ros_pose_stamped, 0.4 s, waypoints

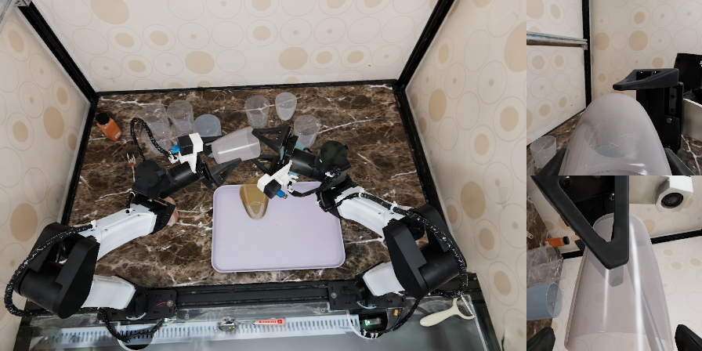R 317 -29 282, 38 92 9, 9 -14 99, 93. L 305 33 290, 40 -90 18, -92 -40 0, 68. Camera -101 -38 942, 46 -1 -89, -4 -100 -1
right_pose: {position: {x: 0.3170, y: -0.0293, z: 0.2815}, orientation: {x: 0.177, y: 0.650, z: 0.733, w: 0.094}}
right_gripper: {position: 0.0927}
left_pose: {position: {x: 0.3047, y: 0.0333, z: 0.2903}, orientation: {x: 0.537, y: -0.349, z: 0.643, w: 0.421}}
left_gripper: {position: 0.0679}

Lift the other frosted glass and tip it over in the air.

right_pose: {position: {x: 0.3844, y: -0.0923, z: 0.2315}, orientation: {x: 0.396, y: 0.610, z: 0.685, w: 0.048}}
right_gripper: {position: 0.0926}
left_pose: {position: {x: 0.2706, y: 0.0548, z: 0.2753}, orientation: {x: 0.624, y: -0.344, z: 0.589, w: 0.381}}
left_gripper: {position: 0.0271}
